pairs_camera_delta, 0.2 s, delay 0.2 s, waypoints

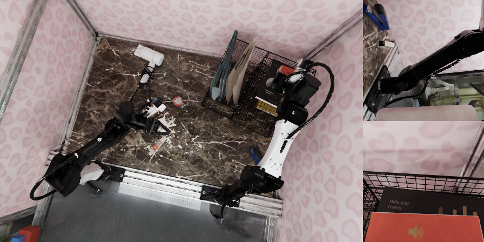R 444 -184 818, 29 -67 68, 94 33 -7, 81. L -61 46 830, 94 35 1, 2 -2 -100, 78. Camera 1068, 0 -18 -98

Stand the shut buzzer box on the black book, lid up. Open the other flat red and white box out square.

R: position x=+5 y=+3 z=+39 rotation rx=-2.6 ry=-1.4 rz=+1.4 grip=-10 | L: position x=+0 y=+0 z=-1 rotation rx=+0.0 ry=-0.4 rz=+0.0 grip=-11
